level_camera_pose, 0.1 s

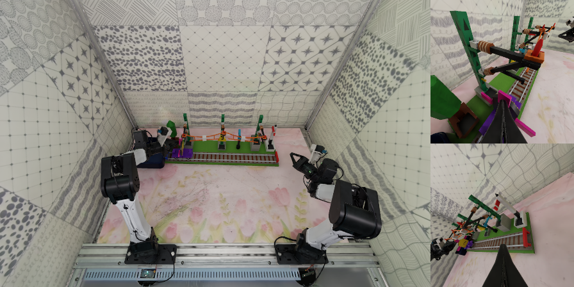R 381 719 531, -38 17 91, 70 69 17, 0. L -204 730 621, 80 27 53, 55 -1 -83, 0. Camera 878, 0 76 64, 100 0 0
R595680383462517591570569517000 L449683405580527553555499417000

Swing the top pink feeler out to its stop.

L449682406581526553555500416000
